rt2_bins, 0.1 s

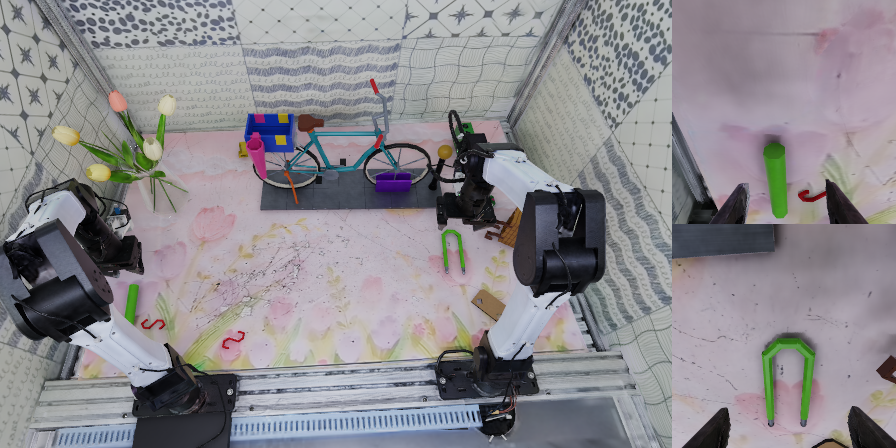R 333 -307 70, 0 0 -100, -10 -99 0, 73. L 258 458 68, -10 0 -100, 6 -100 -1, 47. Camera -117 2 858, 51 -2 -86, -5 -100 -1

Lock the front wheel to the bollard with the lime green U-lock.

0 128 128 128 128 128 128 43 129 130 128 128 132 129 115
